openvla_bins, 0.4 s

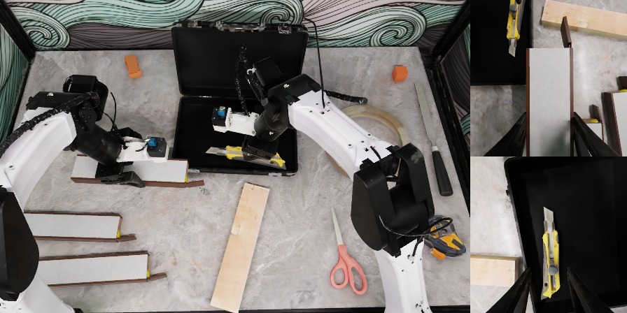R 34 -25 872, -34 36 87, 18 -89 43, 51. L -198 28 804, 45 41 79, -6 90 -43, 58. Camera 840, 0 -45 -89

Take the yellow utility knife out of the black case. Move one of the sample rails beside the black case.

128 129 129 127 128 128 141 132 138 137 128 137 144 48
